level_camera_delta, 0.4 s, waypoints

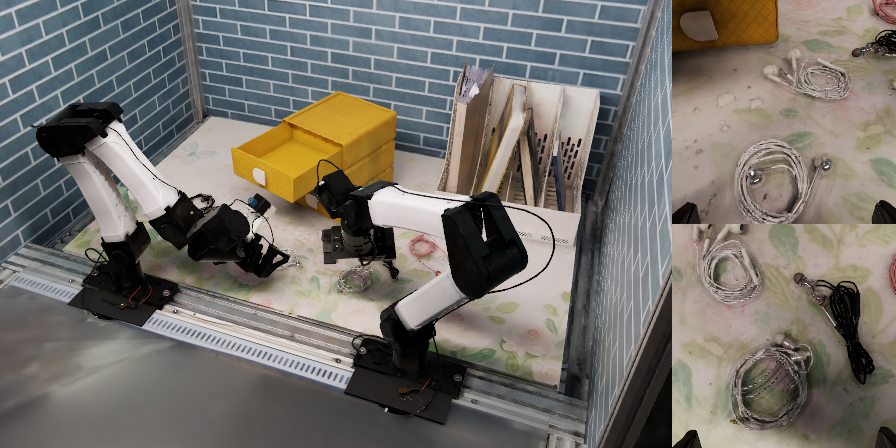R 45 820 993, 5 84 54, 100 -7 1, 89. L -143 857 1058, 64 51 58, 68 0 -74, 89. Camera 919, 0 60 80, 100 0 0

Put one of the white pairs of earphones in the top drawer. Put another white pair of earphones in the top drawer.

R492506501514510508501 L500500500500500500501
